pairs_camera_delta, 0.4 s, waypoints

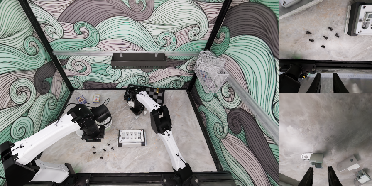R -13 165 968, -1 69 72, 71 -50 49, 25. L -224 252 663, -1 69 73, 100 -2 4, 21. Camera 854, 1 -69 -72

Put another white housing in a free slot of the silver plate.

R: position x=-2 y=+8 z=+6 rotation rx=-0.2 ry=-0.5 rz=-0.7 grip=+1 | L: position x=+0 y=+0 z=+0 rotation rx=-0.2 ry=+0.2 rz=+0.2 grip=-1
